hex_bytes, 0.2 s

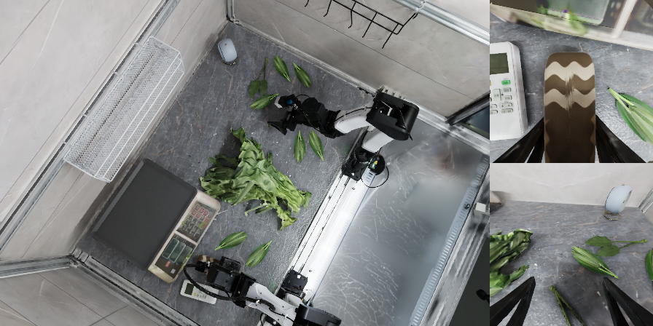R 119 1236 474, -82 46 35, 40 1 92, 96. L -89 1286 -112, -38 92 14, 35 0 94, 62. Camera 1312, 0 98 22, 100 0 0

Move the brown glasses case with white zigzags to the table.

8008008008008008000008067FB8097FF7F1802784
